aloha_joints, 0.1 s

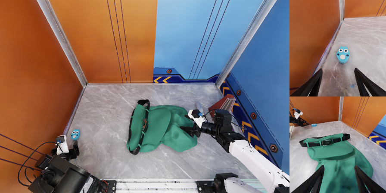R joints 4 64 32 -4 -48 -32, 286 -158 169, 49 78 -39, 86 -51 7, 73. L joints 67 76 8 32 42 33, 206 501 50, 85 29 -43, 27 -96 -11, 76. Camera -60 57 793, 65 1 -76, 0 -100 0
[1.171, 1.321, 0.131, 0.552, 0.737, 0.579, 0.83, 0.073, 1.116, 0.566, -0.078, -0.831, -0.559, 0.79]

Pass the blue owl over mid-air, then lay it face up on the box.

[1.171, 1.321, 0.131, 0.552, 0.737, 0.579, 0.82, 0.086, 1.096, 0.563, -0.053, -0.851, -0.555, 0.80]
